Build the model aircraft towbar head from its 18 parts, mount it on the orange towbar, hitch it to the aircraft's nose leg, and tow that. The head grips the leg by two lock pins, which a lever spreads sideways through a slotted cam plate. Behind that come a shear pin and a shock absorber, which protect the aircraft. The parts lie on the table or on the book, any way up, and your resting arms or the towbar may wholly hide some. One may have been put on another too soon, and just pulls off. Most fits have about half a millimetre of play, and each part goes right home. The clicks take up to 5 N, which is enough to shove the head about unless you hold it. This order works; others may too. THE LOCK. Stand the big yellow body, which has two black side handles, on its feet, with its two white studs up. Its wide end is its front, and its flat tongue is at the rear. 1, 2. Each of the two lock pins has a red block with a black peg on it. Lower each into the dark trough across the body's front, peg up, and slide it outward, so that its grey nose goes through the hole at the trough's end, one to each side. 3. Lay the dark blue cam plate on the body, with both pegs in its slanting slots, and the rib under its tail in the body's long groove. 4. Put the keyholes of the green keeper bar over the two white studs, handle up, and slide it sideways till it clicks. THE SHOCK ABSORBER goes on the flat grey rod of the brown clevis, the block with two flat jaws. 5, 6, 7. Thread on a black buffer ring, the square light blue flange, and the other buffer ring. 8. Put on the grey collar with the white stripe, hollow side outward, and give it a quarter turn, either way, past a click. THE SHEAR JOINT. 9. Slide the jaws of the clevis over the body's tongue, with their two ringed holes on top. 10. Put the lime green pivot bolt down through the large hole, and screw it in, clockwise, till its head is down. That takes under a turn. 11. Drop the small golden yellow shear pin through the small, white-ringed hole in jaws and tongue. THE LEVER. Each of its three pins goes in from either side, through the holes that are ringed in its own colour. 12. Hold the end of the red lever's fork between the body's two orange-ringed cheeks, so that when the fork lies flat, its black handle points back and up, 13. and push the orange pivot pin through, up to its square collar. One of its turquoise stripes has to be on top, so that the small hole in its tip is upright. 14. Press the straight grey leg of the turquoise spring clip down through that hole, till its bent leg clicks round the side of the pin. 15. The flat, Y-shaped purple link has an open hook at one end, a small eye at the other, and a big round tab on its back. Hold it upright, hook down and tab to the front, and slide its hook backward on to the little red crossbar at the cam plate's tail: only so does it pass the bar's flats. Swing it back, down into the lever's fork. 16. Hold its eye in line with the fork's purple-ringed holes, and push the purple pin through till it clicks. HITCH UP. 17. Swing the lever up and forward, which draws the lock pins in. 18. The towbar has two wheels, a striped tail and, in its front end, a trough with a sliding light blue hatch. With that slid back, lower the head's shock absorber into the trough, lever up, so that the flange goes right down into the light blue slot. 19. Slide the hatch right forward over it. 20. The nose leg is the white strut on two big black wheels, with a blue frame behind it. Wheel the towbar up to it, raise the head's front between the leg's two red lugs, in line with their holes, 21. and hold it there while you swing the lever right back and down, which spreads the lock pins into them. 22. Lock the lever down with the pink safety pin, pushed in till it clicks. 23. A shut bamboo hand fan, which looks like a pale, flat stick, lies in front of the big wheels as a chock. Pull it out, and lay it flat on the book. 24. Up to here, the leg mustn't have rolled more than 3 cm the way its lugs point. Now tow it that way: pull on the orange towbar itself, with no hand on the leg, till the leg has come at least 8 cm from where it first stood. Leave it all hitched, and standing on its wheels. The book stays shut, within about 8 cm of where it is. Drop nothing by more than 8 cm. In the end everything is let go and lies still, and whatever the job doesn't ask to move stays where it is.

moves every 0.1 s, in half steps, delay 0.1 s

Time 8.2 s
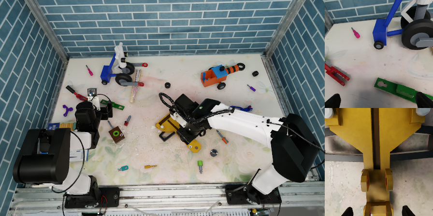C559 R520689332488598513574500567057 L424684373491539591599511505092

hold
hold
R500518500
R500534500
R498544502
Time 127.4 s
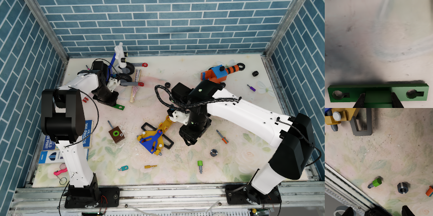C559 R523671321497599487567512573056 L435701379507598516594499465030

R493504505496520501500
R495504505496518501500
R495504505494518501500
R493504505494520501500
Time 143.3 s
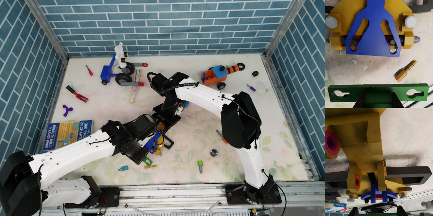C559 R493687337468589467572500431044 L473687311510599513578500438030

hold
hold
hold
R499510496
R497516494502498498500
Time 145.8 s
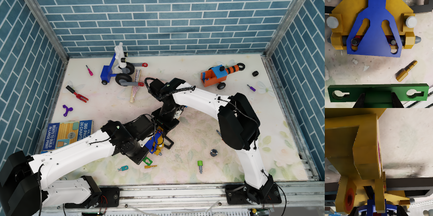C559 R492693335472591469573499432044 L473687311510599513578500438030

R500504500
hold
hold
hold
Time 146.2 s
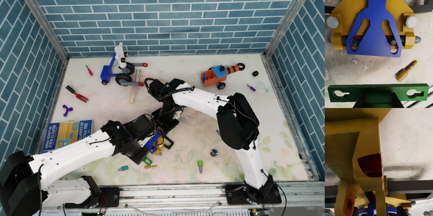C559 R492693336472591469573500432044 L473687311510599513578500438030

R500498500502500502463
R500498500502500502463
R500498500500500500482
R502498498500500500489
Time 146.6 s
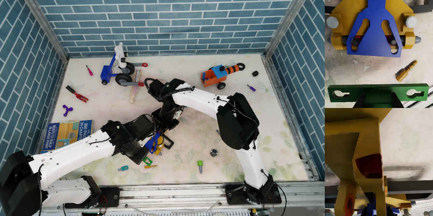C559 R492693336472591469573500432020 L473687311510599513578500438030

R502498498500500500489
R502498500500500500489
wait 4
R499498504500496500490
R499500508498494500490
R497500510498490500490
R494500513498486500490
R495504509496488501490
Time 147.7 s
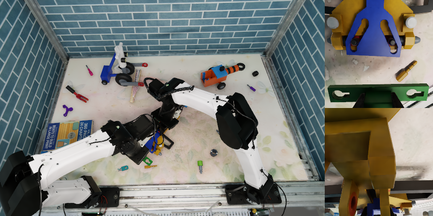C559 R491693336472591468575500434020 L473687311510599513578500438030

R499506506494490503490
R502508502491494507490
R502512502489496509490
R502510502489498507490
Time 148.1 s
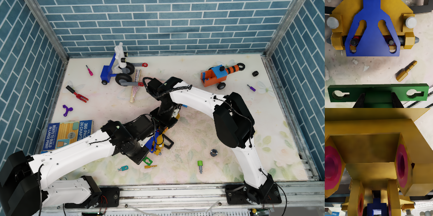C559 R491694337472590466577500437020 L473687311510599513578500438030

R502510500489498505490
R500508500492498503490
R500506500494498503490
R502506500494500501490
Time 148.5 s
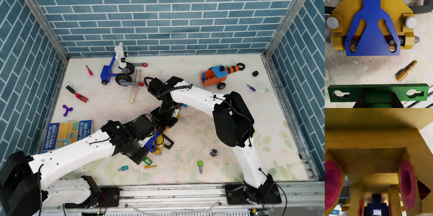C559 R491694337471589465578500437020 L473687311510599513578500438030

R502506502
R502504502
hold
hold
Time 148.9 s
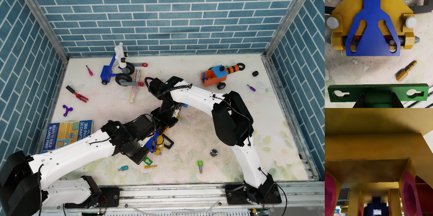C559 R491695337470588462578499437020 L473687311510599513578500438030

hold
hold
R502502502502500500514
R502502502502500500511
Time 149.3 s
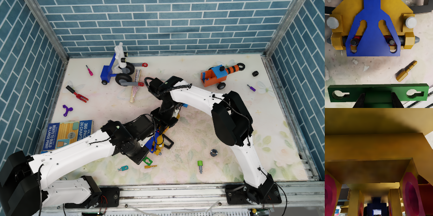C559 R491695337470588462578499437026 L473687311510599513578500438030

R502502502500500500508
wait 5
R501484504 L505500507
R505466507 L510498516
R512452516 L519498525
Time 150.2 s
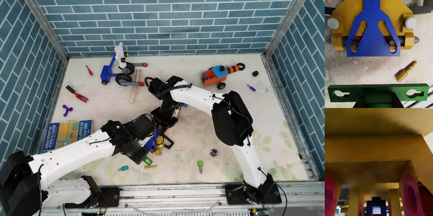C559 R492693338470588462578499437030 L474686312511598514578500438030

R517446523 L526502532
R530458530 L529506536
R541474536496498499500 L530508543
R551494539494496499500 L530508545
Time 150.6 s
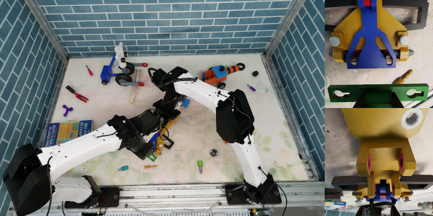C559 R495687344468588464577502436030 L478686316510599514578501437030

R551506539492494499500 L526510542
R535518523494494501500 L525510540
R518524504496492501500 L521512537
R498528486498492502500 L519512535
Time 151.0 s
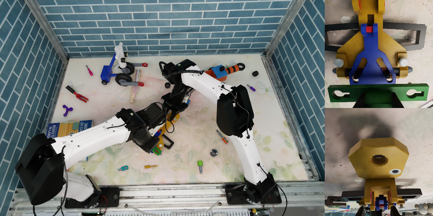C559 R502690352467586462576500435030 L483686322510598514578501438030

R491536479498494500500 L518514533
R491534481500494498500 L511512524
R492540485503494496500 L509512521
R497540494507496495500 L507512519
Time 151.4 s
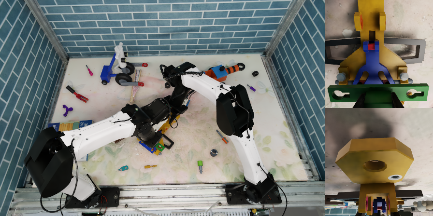C559 R500692349466584458577500436030 L485686325510598514578501437030

R497540495507496495500 L507514519
R500534502507498493500 L504514515
R503536505509498491500 L501512510
R503540505509498491500 L499510508
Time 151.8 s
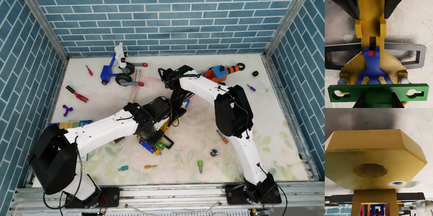C559 R499694347465583456578500437030 L486687327510598515578501437030

R502546502509498491500 L501510508
R502552500509498491500 L499512508
R500554500507498491500 L499512508
R502552502508498489500 L499510504
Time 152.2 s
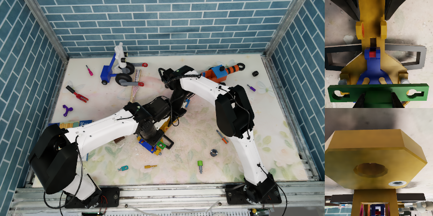C559 R499694347464583458577501437030 L486688328510598514578501438030

R504552503506498489500 L500506502
R504552503506498489500
R503552505506498489500
R504552503506498489500
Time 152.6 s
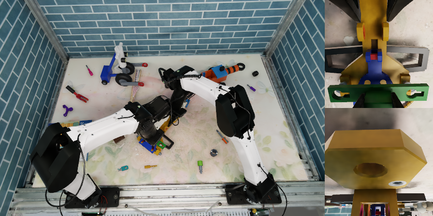C559 R499694347464583458577501437030 L486688328510598514578501438030

R504552503506498489500
R504552503506498489500
R504552503506498489500
R503552505506498489491
R504552503506498489491
R503552505507498491494
R499552508507498491500
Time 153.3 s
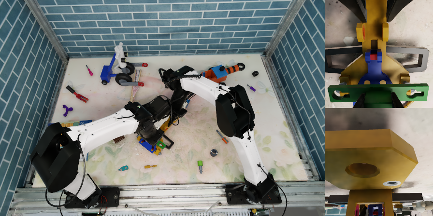C559 R500694346465583457577500437023 L486688328510599514578501438030

R499552508507498491500
R499552508507498491500
R499552508507498491500
R499552508507498491500
R499552508507498491500
R499552508507498491500
R499552510507498491500
R499552508507498491500
R499552508507498491500
R499552508507498491500
R499532508507498491535
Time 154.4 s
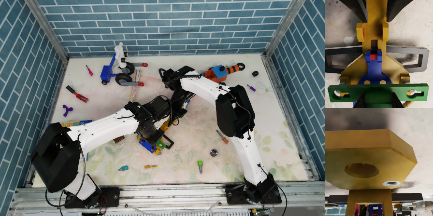C559 R500694346465583457577500437029 L486688328510599514578501438030

R499512508507498491535
R497506508507498493520
R495498509509498493500
R494490503
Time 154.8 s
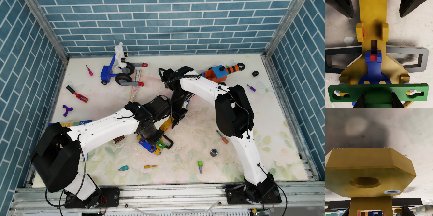C559 R501696348469586459578499437056 L486688328510599514578501438030

R490486499
R491486495
R491488493
R491488493
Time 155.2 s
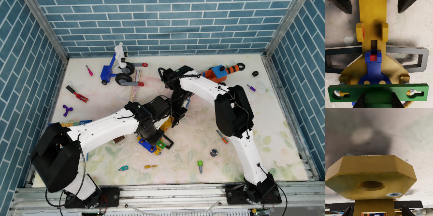C559 R501696349469587461578499438056 L486688328510599514578501438030

R489486492
R489488492
R491488493
R497492494
R500492498
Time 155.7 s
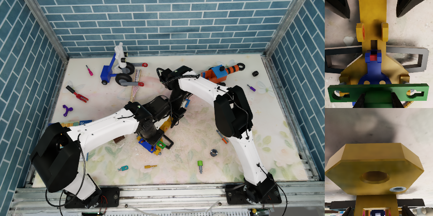C559 R500695348470587460578499438056 L486688328510599514578501438030

R502494500
R500494502
R500494502
R500494502
R500494502
R500494502
R500494502
R500494502
R500494502
R500494502
R500496500
hold
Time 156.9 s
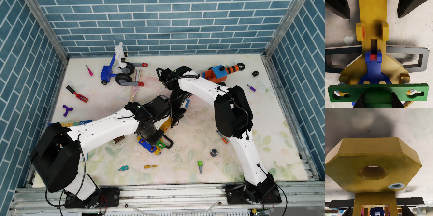C559 R500694348469587461578499438056 L486688328510599514578501438030

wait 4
R502510502498502500500
R503520505
R501526504
R500532502
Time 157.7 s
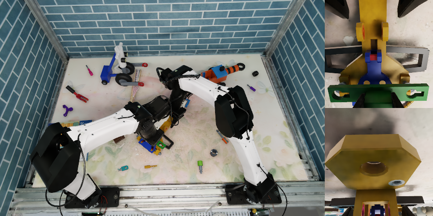C559 R500694348469587461578500438056 L486688328510599514578501438030

R502536500
R502538500
R500540500
R500540502498502502500
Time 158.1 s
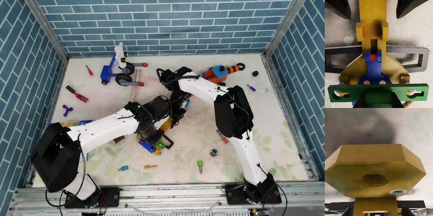C559 R500696348469587461578500438056 L486688328510599514578501438030

R500538502
R500534500
R500526502
R500524502
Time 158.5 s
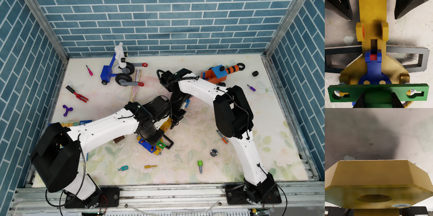C559 R500698348468587462578501438056 L486688328510599514578501438030

R502524500
R502524498
R502524498494502499500
R502520498494502497500
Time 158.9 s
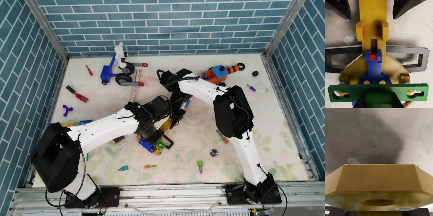C559 R500699348468587462578502437056 L486688328510599514578501438030

R502516498
R500510498
R500502500
hold
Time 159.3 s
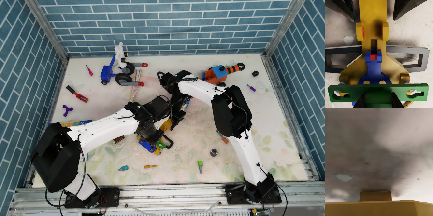C559 R500701348469586460578499437056 L486688328510599514578501438030

hold
R500500502500500500464
R500498502500500500464
R500498502500500500480
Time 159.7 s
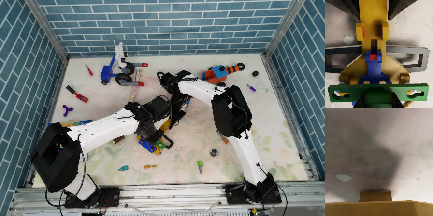C559 R500701348468586460578499437034 L486688328510599514578501438030

R500498500500500500488
R500498500500500500487
R500498500500500500487
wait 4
L500502500500502500490
L500506502
L500506502
L500504502
L501500504
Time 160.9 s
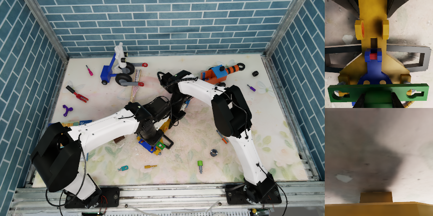C559 R500701348468586460578499437034 L485689327509599513578501437030

L503500505
L503498505
L503498505
L501500504
L501500504
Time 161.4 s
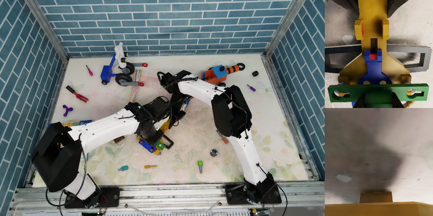C559 R500701348468586460578499437034 L486689328510599513578501437030

hold
hold
hold
hold
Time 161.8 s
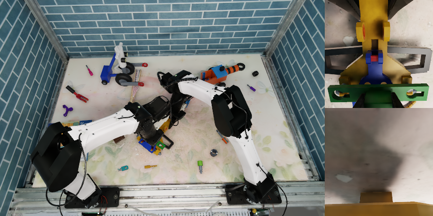C559 R500701348468586460578499437034 L486689328510599514578501437030

L503500496
L505502495500502500490
L505502495
L503504496
L503504496
L503506496
L505506497
L505506497
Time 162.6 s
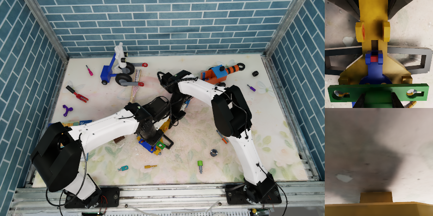C559 R500701348468586460578499437034 L486690328510598514578501437030

L505506497
L503506494
L503508494
L503510494
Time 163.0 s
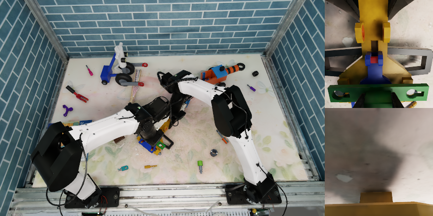C559 R500701348468586460578499437034 L486690328510599514578501437030

L505514497
L505516497
L505514497
L505508497
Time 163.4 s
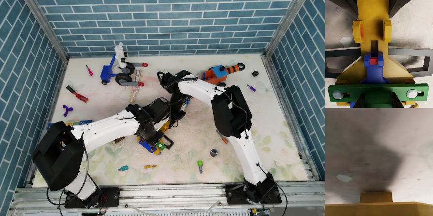C559 R500701348468586460578499437034 L486692328510599514578501437030

L505504497
L505502497
L503502496
L503502496
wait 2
R498502498 L498500502
R497502495500498502490 L495500505498498500490
R499504492498496500490 L486500512500498502490
R504504486496494497490 L482500516503496505490
R516506476493492491490 L468498526507490511490
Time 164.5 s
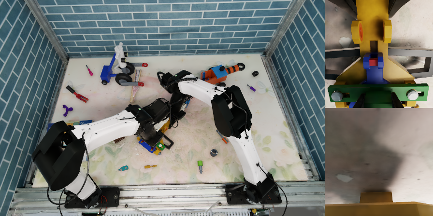C559 R500701348468586460578499437034 L486692328511599513577500436030

R525508467492488487490 L455498534512484516490
R534512456488484482490 L446498537515482520490
R546514448483482477490 L440496540519480525490
R552516443481482475490 L431496545520482529490
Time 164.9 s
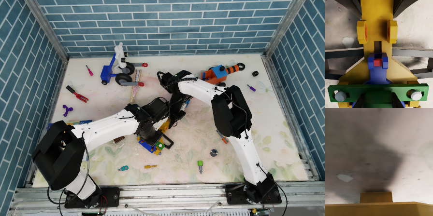C559 R500701348468586460578499437034 L485692329510599514578501437030

R559516438480480473490 L424496552522486531490
R559516438480480473490 L424496552522492533490
R559516438480480473490 L426496550522496533490
R559516438480480473490 L427496548522492531490
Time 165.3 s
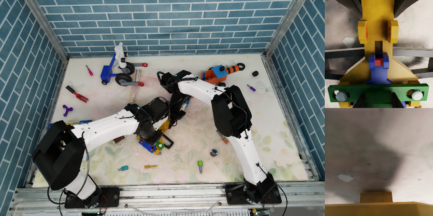C559 R500701348468586460578500437034 L484692329510599514578501437030

R559516438480480473490 L431496545522490531490
R559516438480480473490 L431496545522486531490
R559516438480480473490 L431496545522482531490
R547512450483484479490 L444496537519486525490
R536510461486488484490 L457498530514490518490
R529508468490490486490 L464498525510492516490
R525508469490490488490 L466498524510494514490
R520506474491492491490 L473498518509494511490
R515506478493494493490 L480500515507496507490
R510506483495494493490 L484498512505496505490
R506504485497496495490 L489500509504498503490
R503504490496498497490 L493500505502500502490
R499502494498498500490 L498500502500500500490
R497502495500500500490 L500500498498502498490
R497502495
R497502495
R497502495
R497502495
R497502495
R497502495
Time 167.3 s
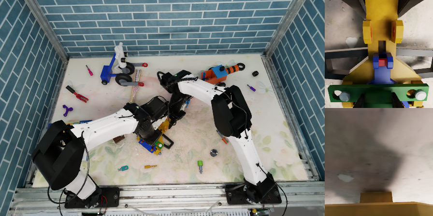C559 R500701348469586460578499437034 L484692330510599513577501437030

R497502495
R497502495
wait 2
R513506492497498495490 L482500512503496506490
R525508483493494489490 L466498526509492511490
R534512476492492485490 L459498531512492516490
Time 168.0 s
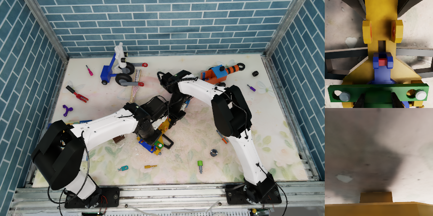C559 R500701348468586460578499437034 L484692330510599513577500436030

R541516467490488482490 L455498536516490518490
R541516467490488482490 L457498534516490518490
R539516467490488482490 L457498534516490518490
R532512476492492487490 L466498528512492514490
R525510481493494491490 L473498522509494511490
R520506487495496493490 L479498517507494509490
R516506490497496494490 L484498514505496507490
R511504491497498495490 L488498512505496505490
R507504495498498498490 L493498509504498503490
R504502499500500500490 L497498506502498500490
R500500500 L502498502500500500490
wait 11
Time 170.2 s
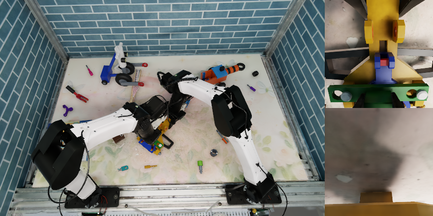C559 R500701348468586460577499437034 L483692330510599513577500436030

hold
hold
hold
R500502500500500502514 L502498502502498498514
R500502500500500502511 L502498502502500498510
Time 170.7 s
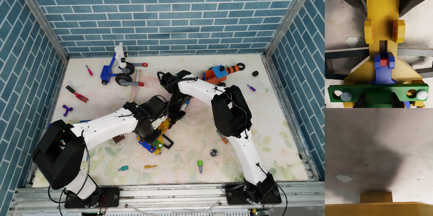C559 R500701348468586460577499437035 L483692330510599512577500436032

R500500500500500502508 L502498502500500498508
hold
hold
hold
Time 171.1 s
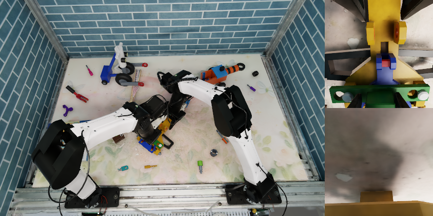C559 R500701348468586460577499437045 L483692331510599513577500436040

hold
hold
R503482506 L501486496
R505466509 L499474494500500502500
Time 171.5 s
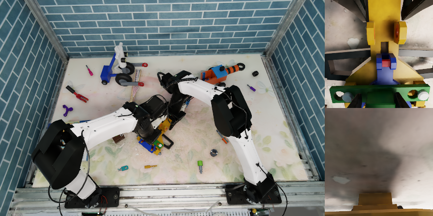C559 R500701347468586459577499437045 L483692331510599513577500436040

R509452511 L495462495500498502500
R510440512 L490454497500494502500
R515438506 L480462499500486500500
R519436497 L471468502500478500500
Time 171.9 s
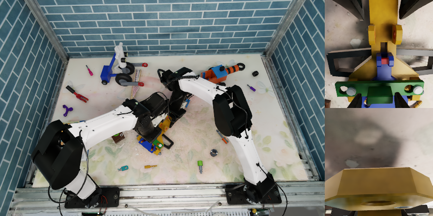C559 R501696349468585459577498436045 L483687331510599513579500438040

R521426495504496501500 L463478507500472500500
R521416495508494501500 L462482511500468502500
R520426515520486503500 L462484513500466502500
R520444531530478502500 L462484513500466500500
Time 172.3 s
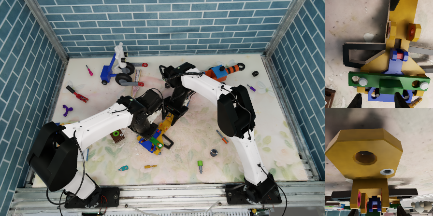C559 R502687349468586461579502438045 L478687333508599512587499450040

R517468551538472501500 L462484513502464500500
R516486561544468500500 L462484513504464501500
R512494570548468501500 L460486513504462501500
R509500580551466499500 L456488512502460502500
